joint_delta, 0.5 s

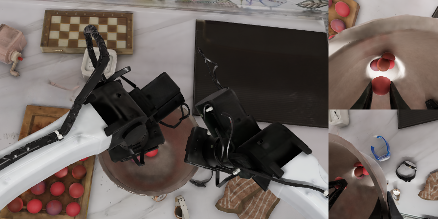R joints 33 72 59 -54 -3 47, 232 -137 160, 30 26 -92, -18 -93 -32, 8. L joints -54 110 98 -67 -2 -74, 251 -21 150, 16 -12 -98, 33 -93 17, 29. Camera -4 -7 863, 42 -9 -90, -4 -100 8

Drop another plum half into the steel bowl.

R500500500500500500492 L496493499513487492499
